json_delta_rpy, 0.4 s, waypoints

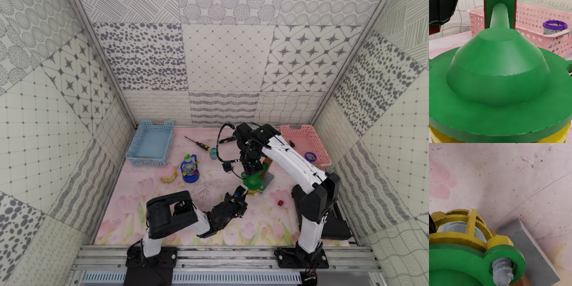R 296 -88 200, 5 3 -100, 97 25 6, 22. L 235 -85 121, 75 -66 -10, -66 -75 0, 4. Camera -112 59 886, 63 0 -77, 1 -100 1

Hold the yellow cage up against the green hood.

{"right": {"position": {"x": -1.0, "y": 4.1, "z": -1.3}, "rotation": {"roll": 0.1, "pitch": 0.1, "yaw": 1.1}, "grip": 0.17}, "left": {"position": {"x": 0.1, "y": -0.1, "z": -0.1}, "grip": 0.00}}
